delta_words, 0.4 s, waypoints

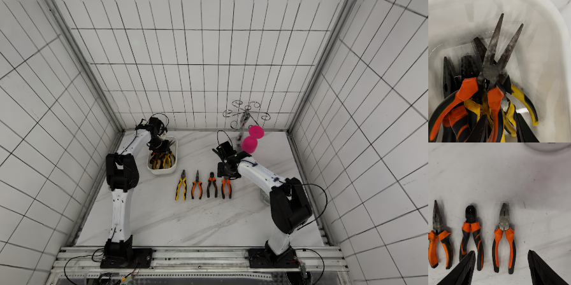R 69 789 469, -7 93 36, 100 8 0, 63. L -284 837 638, 16 96 21, 98 -13 -14, 29. Camera 899, 0 76 65, 100 0 0

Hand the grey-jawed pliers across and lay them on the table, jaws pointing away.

R left 2 up 2 tipaway 1 ccw 1 open 1 L right 1 down 10 near 5 tipnear 2 tipright 1 open 1
